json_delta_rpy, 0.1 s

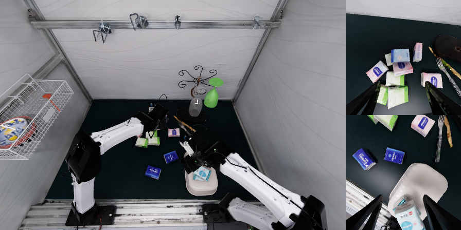R 201 -154 145, 29 22 -93, 57 -82 -1, 81. L 434 39 138, 65 6 -76, 11 -99 1, 88. Camera -55 -60 793, 64 -1 -77, -2 -100 0

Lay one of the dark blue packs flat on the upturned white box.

{"right": {"position": {"x": -2.6, "y": 11.8, "z": -2.1}, "rotation": {"roll": 0.0, "pitch": 0.0, "yaw": 2.7}, "grip": 0.90}, "left": {"position": {"x": 10.7, "y": 4.7, "z": -6.8}, "rotation": {"roll": 0.0, "pitch": -0.3, "yaw": 1.0}, "grip": 1.00}}
